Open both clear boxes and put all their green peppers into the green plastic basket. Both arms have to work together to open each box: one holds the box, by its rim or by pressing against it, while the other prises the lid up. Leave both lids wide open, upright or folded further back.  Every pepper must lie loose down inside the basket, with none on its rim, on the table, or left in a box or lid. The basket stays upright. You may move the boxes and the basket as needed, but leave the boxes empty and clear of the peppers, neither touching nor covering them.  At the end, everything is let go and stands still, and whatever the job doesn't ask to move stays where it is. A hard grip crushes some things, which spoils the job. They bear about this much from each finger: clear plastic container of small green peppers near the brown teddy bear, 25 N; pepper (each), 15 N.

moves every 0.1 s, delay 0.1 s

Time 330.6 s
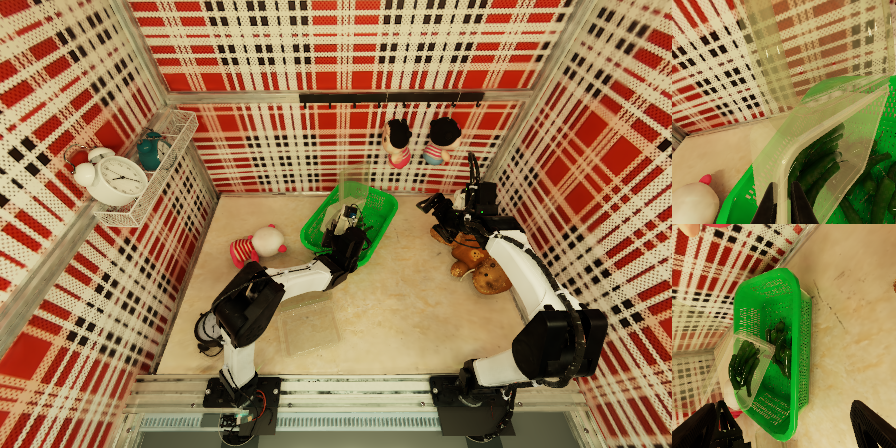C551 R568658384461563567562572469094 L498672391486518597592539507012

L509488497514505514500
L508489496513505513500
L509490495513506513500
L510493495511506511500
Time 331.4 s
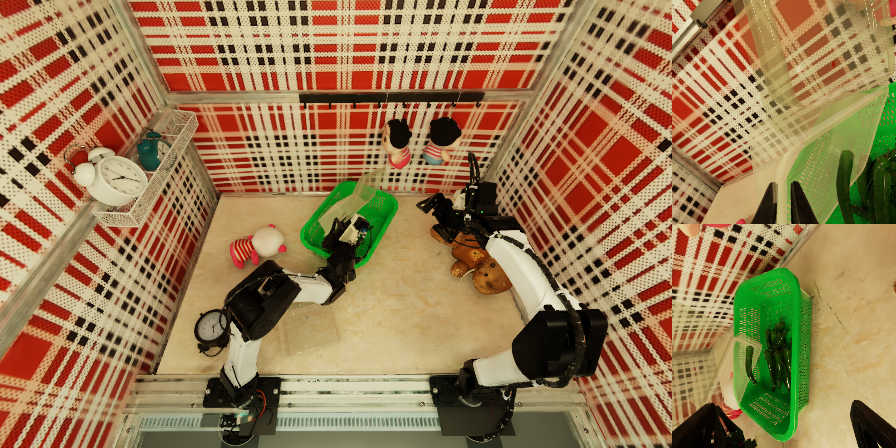C551 R568658384461563567562572469094 L500666390491495599580559510012

L508505498502504502500
L508508498500504501500
L508510498499503501500
L507511499499503501500
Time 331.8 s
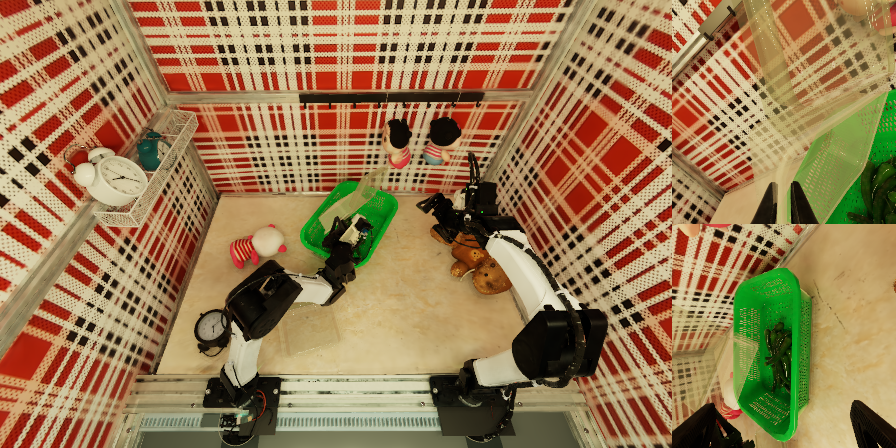C551 R568658384461563567562572469094 L501665389493492599580560511012

L506510499499503501500
L504506499
L502501499
L502499500
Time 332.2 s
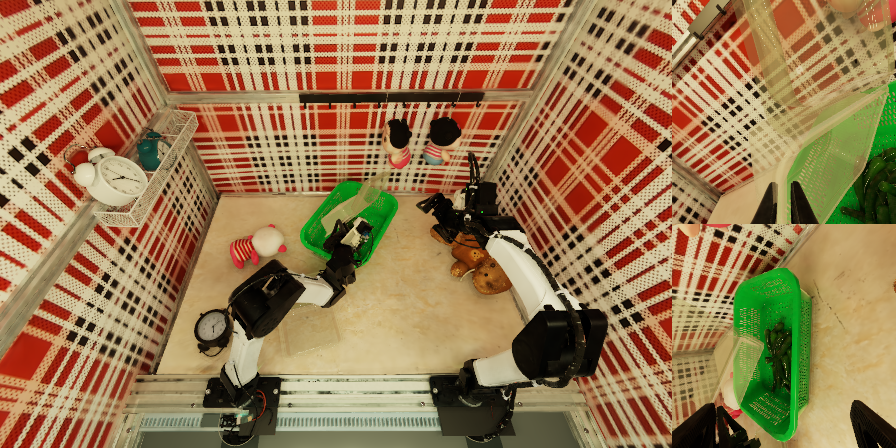C551 R568658384461563567562572469094 L502668389495494600579561508012

L501499500
hold
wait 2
L499491501499498497500
L498483502497497495500
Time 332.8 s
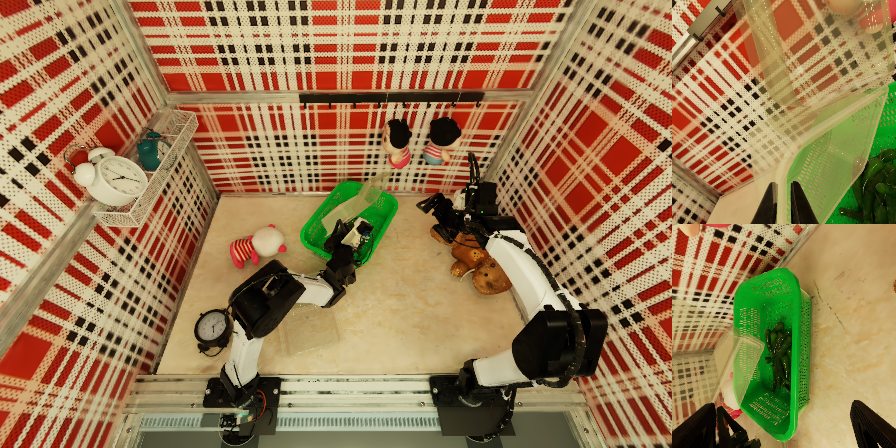C551 R568658384461563567562572469094 L502668389496493600579561508012

L496466504494495490500
L493447505492493485500
L492435499490492480500
L493439493488492479500
